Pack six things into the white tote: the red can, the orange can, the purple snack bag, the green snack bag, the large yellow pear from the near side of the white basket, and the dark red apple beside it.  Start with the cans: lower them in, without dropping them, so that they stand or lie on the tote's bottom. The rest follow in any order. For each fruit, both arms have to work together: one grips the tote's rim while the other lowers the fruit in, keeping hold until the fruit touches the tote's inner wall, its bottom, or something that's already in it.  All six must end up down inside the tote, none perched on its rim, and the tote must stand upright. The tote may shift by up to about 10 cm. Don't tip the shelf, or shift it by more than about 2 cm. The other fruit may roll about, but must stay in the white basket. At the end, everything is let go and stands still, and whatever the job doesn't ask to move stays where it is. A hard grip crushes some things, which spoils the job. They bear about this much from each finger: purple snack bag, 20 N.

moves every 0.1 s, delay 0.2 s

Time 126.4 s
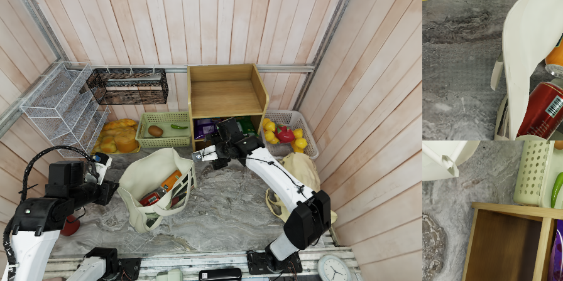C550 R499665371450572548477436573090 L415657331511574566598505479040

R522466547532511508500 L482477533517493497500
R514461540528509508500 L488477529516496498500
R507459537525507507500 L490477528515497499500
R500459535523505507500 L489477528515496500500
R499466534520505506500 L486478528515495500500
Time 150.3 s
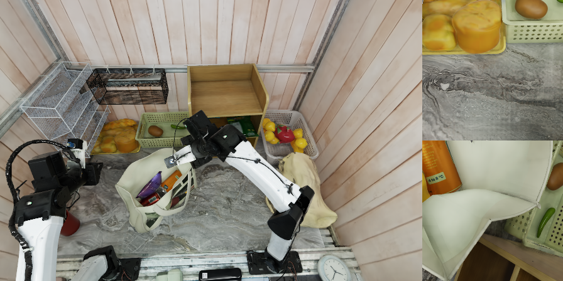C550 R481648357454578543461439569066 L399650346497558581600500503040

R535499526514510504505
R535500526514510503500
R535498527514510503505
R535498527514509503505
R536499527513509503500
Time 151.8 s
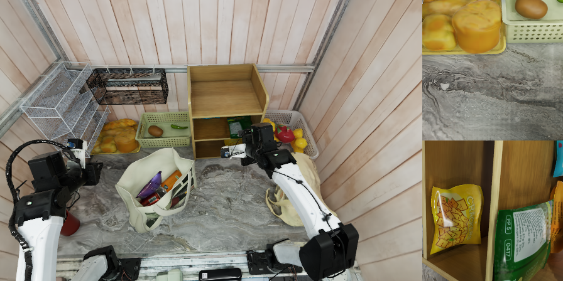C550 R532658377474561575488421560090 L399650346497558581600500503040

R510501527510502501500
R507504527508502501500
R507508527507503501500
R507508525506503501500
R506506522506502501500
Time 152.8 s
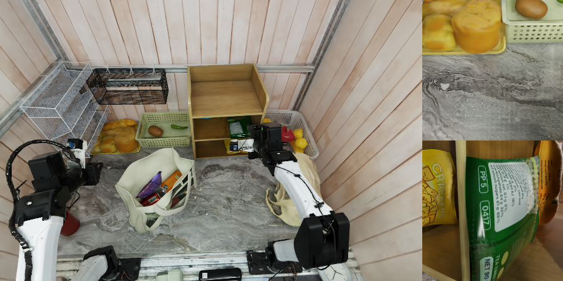C550 R542661389479552583494415552092 L399650346497558581600500503040

R503505514504502500500
R502503511504502500500
R501503510503501500500
R501503509503501500500
R501503509503501500500
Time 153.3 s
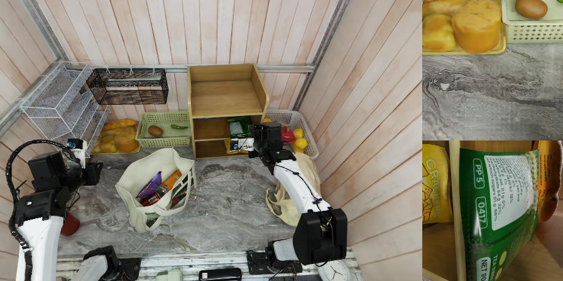C550 R543662391480551584494414551092 L399650346497558581600500503040

R501503509503501500500
R501503508
R501501506
R501498503
R501498502
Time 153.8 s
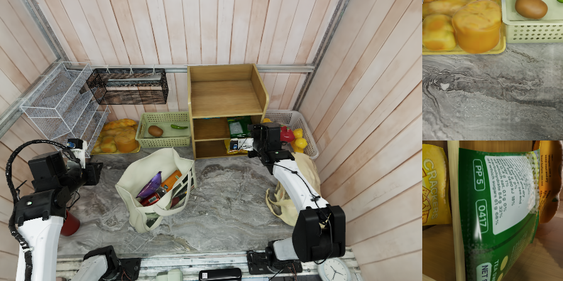C550 R543664392480550584495413550092 L399650346497558581600500503040

hold
hold
hold
hold
hold
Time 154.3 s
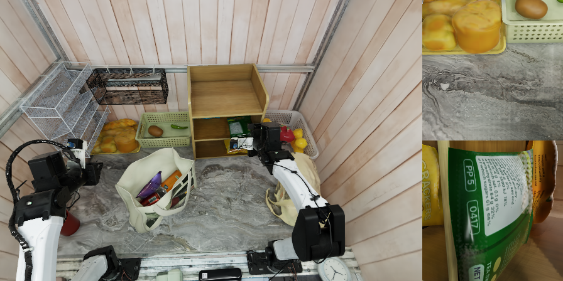C550 R543663393480548585495412548092 L399650346497558581600500503040

hold
hold
R498511510
R495522520
R493529528
R492525532
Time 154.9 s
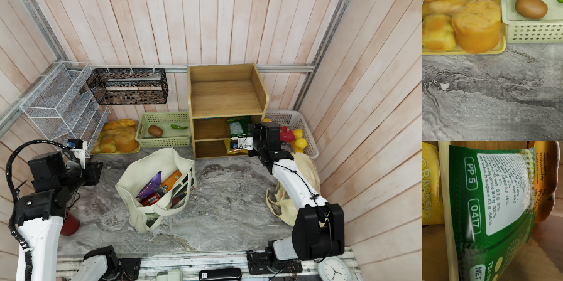C550 R543665395481549585495413549092 L399650346497558581600500503040

R491515535503500501500
R491502534505500502500
R490490534507500502500
R490491530506500502500
R489496529504500502500
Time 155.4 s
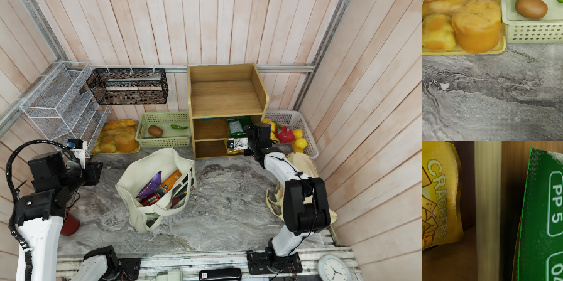C550 R542679406482552583494415552092 L399650346497558581600500503040

R490505520503500502500
R491513512
R492516504
R492519500
R493518498497499501500
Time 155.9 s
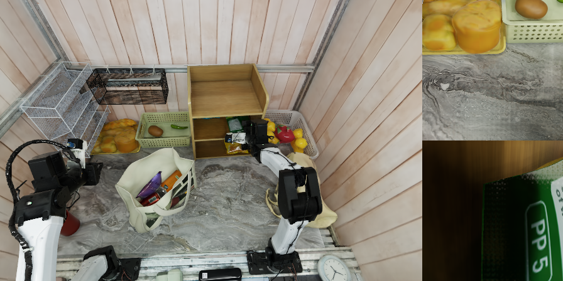C550 R541679415482547587495412547092 L399650346497558581600500503040

R493517496496499501500
R493514493495499501493
R493513491494499501493
R494512486494499501489
R494512481493499501492
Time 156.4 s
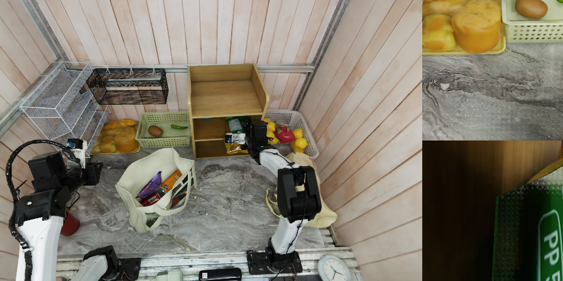C550 R541679416482544588496410544088 L399650346497558581600500503040

R495512474493499500489
R495512470492499500493
R495512468491499500490
R495511468491499500493
R495511468491498500490
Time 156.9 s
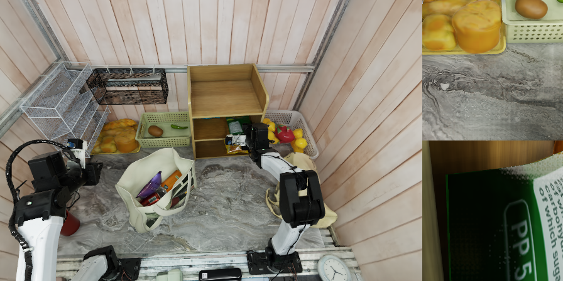C550 R541678411482542589496409542072 L399650346497558581600500503040

R496511468491498500493
R496510473492499501490
R495510478492498501493
R494509483494498501491
R494508486495498501494
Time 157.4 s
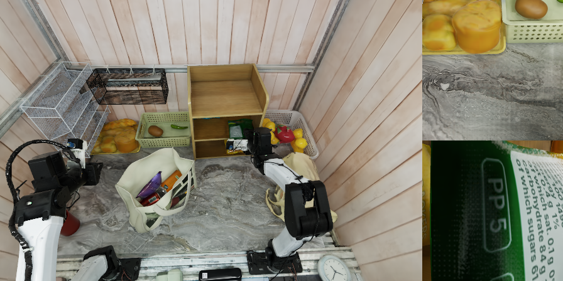C550 R542676404482542589496409542056 L399650346497558581600500503040

R494506488496498501490
R494505489498498501493
R494504490499498501490
R493502490501498501493
R493497491502498501489
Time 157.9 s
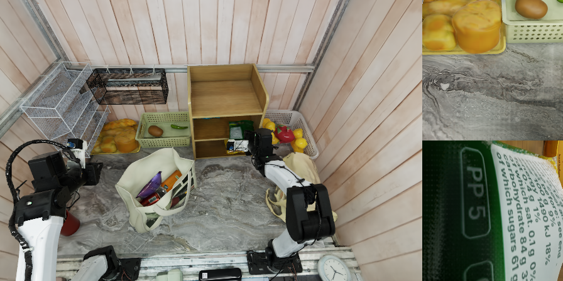C550 R542675402482540590496409540042 L399650346497558581600500503040

R493493491504498501491
R493489490504498501487
R494487490503498501488
R494482490502498501486
R494483489500498501486
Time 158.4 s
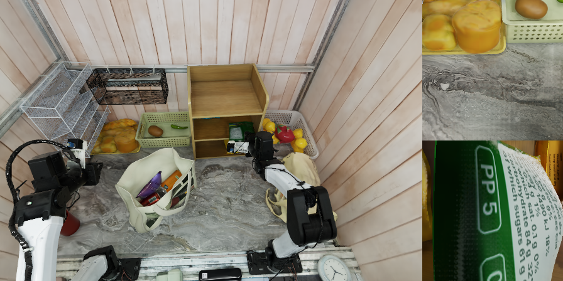C550 R542673401482535592497406535033 L399650346497558581600500503040

R495475484499498500486
R496463480499498501486
R495464484500498501486
R495466491503498501493
R494472497504498501493
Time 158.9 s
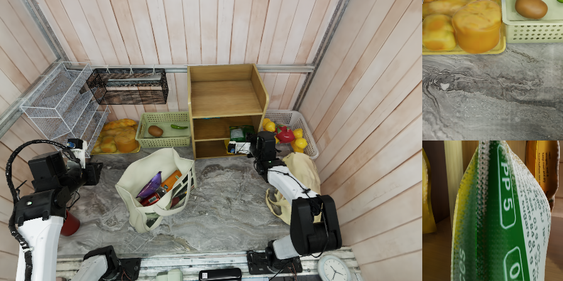C550 R542669396482537591496407537027 L399650346497558581600500503040

R494477498504498501493
R493475499505498501490
R493473500506498502490
R494473500506498502490
R497479500505499502490
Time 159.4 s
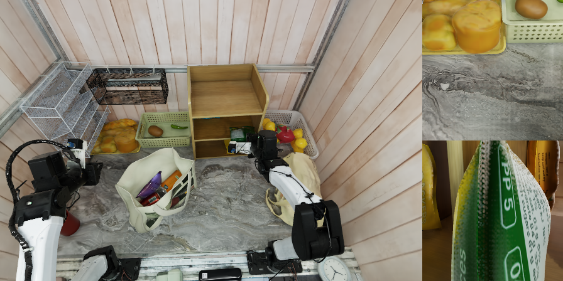C550 R542668395481540590496408540027 L399650346497558581600500503040

R498489500503499501490
R498499500
R498503500
R498503500
R498503500
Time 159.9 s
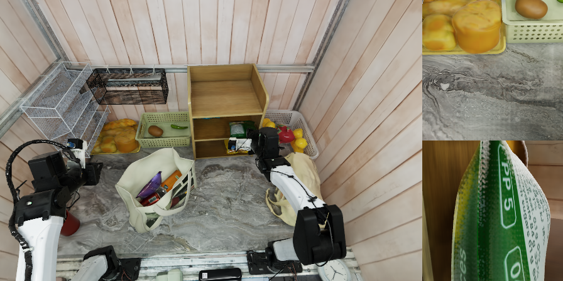C550 R541661395480534592496406534027 L399650346497558581600500503040

R499503501
R500503501
R500502501
R500502501
R501502501
R501502501
R503496487
R506491474
R496478459497497500490
R484469450495494500490
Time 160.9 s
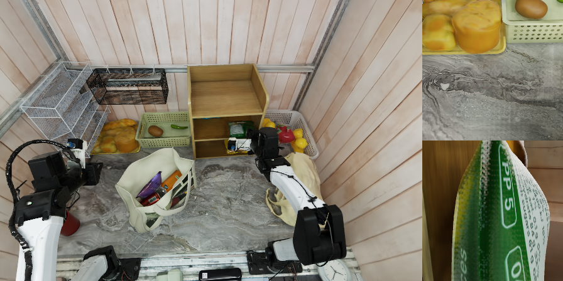C550 R541660394480534592497406534026 L399650346497558581600500503040

R467467453491491500490
R458470459489490499490
R460480468487492498490
R467492473486494497490
R474500478486497496490
